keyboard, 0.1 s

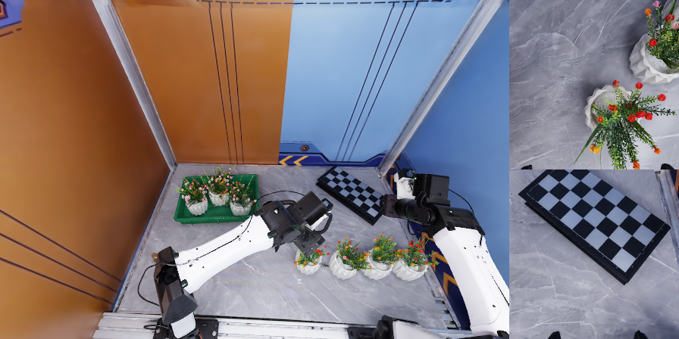R 442 593 392, 11 75 65, 99 0 -17, 44. L 150 609 296, 42 86 30, 58 1 -82, 75. Camera 852, -1 73 68, 100 1 0

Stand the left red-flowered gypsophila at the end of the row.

L> f1
